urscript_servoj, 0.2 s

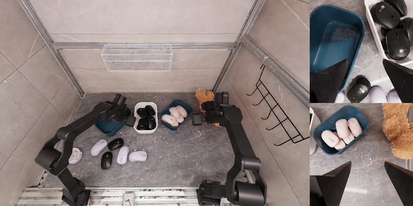R joints -10 82 74 -54 -7 -14, 343 -340 195, 47 5 -88, 11 -99 0, 65. L joints -25 104 83 -48 -3 -7, 385 135 119, 35 -10 -93, -30 -95 -1, 69. Camera -48 -56 803, 65 -1 -76, -1 -100 0
servoj([-0.1673, 1.4338, 1.2947, -0.9510, -0.1252, -0.2401]) # right
rq_move(62) # right
servoj([-0.4411, 1.8228, 1.4506, -0.8321, -0.0576, -0.1165]) # left
rq_move(51) # left

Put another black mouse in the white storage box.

rq_move(58) # right
servoj([-0.4030, 1.6938, 1.2689, -0.7767, -0.0014, 0.1103]) # left
rq_move(50) # left
